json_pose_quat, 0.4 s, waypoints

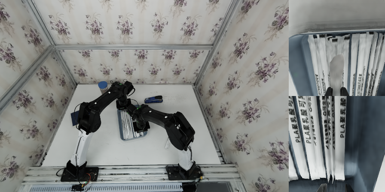R 244 -49 45, -1 -1 -100, 22 -98 1, 19. L 393 70 83, 1 -4 -100, 19 -98 4, 7. Camera -128 -52 861, 64 -2 -76, -2 -100 1
{"right": {"position": [0.244, -0.049, 0.045], "rotation": [0.005, 0.994, 0.108, -0.007], "gripper": 0.019}, "left": {"position": [0.393, 0.070, 0.083], "rotation": [0.022, 0.995, 0.096, 0.001], "gripper": 0.007}}

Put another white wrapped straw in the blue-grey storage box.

{"right": {"position": [0.240, -0.057, 0.083], "rotation": [0.008, 0.994, 0.106, -0.008]}, "left": {"position": [0.391, 0.076, 0.071], "rotation": [-0.004, 0.994, 0.107, -0.006]}}
